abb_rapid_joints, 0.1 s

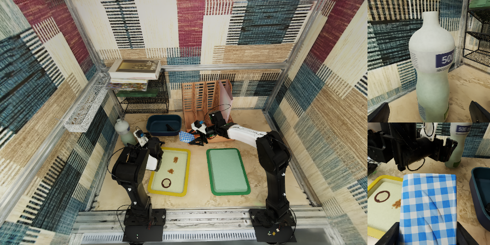R joints 31 118 87 -9 -61 -38, 358 79 166, -14 94 -32, 99 15 0, 59. L joints -9 98 28 66 -64 -3, 365 401 150, 57 82 -5, 82 -57 -4, 91. Camera -160 91 882, 66 3 -75, 1 -100 -3
T_ROB_R: MoveAbsJ [31.0,117.8,86.7,-9.5,-61.0,-38.4], vmax, fine, tool0;
T_ROB_R: g_MoveTo 59.3;
T_ROB_L: MoveAbsJ [-9.3,98.3,27.9,66.0,-63.8,-2.7], vmax, fine, tool0;
T_ROB_L: g_MoveTo 90.6;

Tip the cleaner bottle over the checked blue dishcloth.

T_ROB_R: MoveAbsJ [31.4,118.5,85.6,-7.1,-62.1,-37.9], vmax, fine, tool0;
T_ROB_R: g_MoveTo 18.5;
T_ROB_L: MoveAbsJ [-9.2,97.6,29.4,66.7,-64.7,-2.0], vmax, fine, tool0;
T_ROB_L: g_MoveTo 91.6;
